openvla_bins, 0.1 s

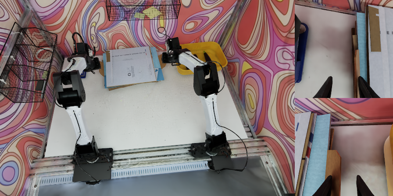R 122 -264 1133, -26 -13 96, 97 -6 25, 39. L -328 -204 1079, 7 -7 100, 97 -23 -8, 39. Camera 918, 0 -50 -87

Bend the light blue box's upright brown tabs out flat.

128 128 128 128 128 128 114 128 128 128 128 128 128 112
